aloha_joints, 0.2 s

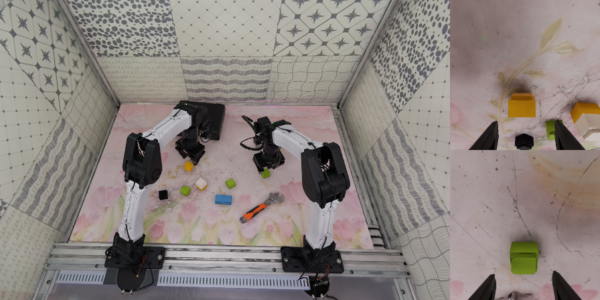R joints 22 111 83 -61 1 0, 333 -172 50, -1 0 -100, 37 -93 0, 58. L joints -25 132 116 -85 -4 10, 368 144 62, -16 13 -98, -58 -81 -1, 57. Camera -160 -33 898, 57 3 -82, 2 -100 -2
[-0.442, 2.298, 2.027, -1.487, -0.071, 0.173, 0.62, 0.379, 1.938, 1.442, -1.071, 0.009, -0.007, 0.63]

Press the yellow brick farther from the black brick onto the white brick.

[-0.435, 2.320, 2.036, -1.506, -0.075, 0.179, 0.62, 0.379, 1.938, 1.442, -1.071, 0.009, -0.007, 0.62]
